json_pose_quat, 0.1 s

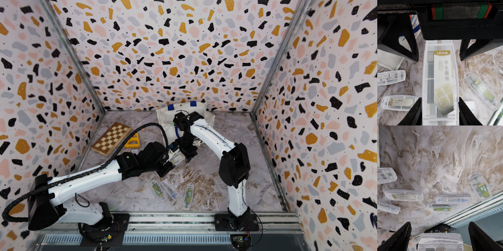R 266 -46 165, -17 21 -96, -76 -65 -1, 74. L 216 11 184, 44 -49 -75, -76 -65 -2, 41. Camera -148 -63 884, 65 -1 -76, 0 -100 2
{"right": {"position": [0.266, -0.046, 0.165], "rotation": [0.061, -0.900, 0.414, 0.124], "gripper": 0.074}, "left": {"position": [0.216, 0.011, 0.184], "rotation": [0.141, 0.848, -0.393, 0.326], "gripper": 0.041}}

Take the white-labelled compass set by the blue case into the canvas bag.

{"right": {"position": [0.266, -0.048, 0.169], "rotation": [0.064, -0.900, 0.415, 0.116], "gripper": 0.072}, "left": {"position": [0.216, 0.011, 0.181], "rotation": [0.136, 0.851, -0.391, 0.323], "gripper": 0.035}}
